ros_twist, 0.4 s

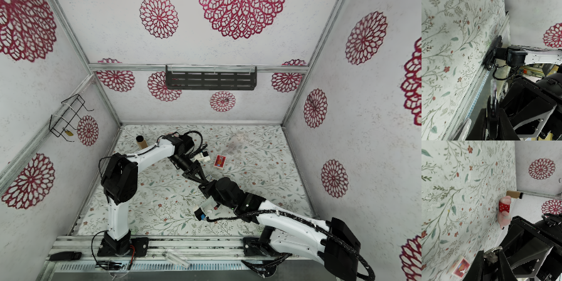R 192 -29 175, 51 69 -51, 27 43 86, 15. L 227 -30 174, -53 -72 -44, -24 -37 90, 12. Camera -135 -57 878, 65 -1 -76, 0 -100 1

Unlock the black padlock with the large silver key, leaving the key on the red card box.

right_twist: {linear: {x: 0.000, y: 0.000, z: -0.001}, angular: {x: 0.00, y: 0.01, z: 0.02}}
right_gripper: {position: 0.000}
left_twist: {linear: {x: 0.001, y: 0.000, z: 0.000}, angular: {x: 0.00, y: 0.01, z: 0.01}}
left_gripper: {position: 0.000}
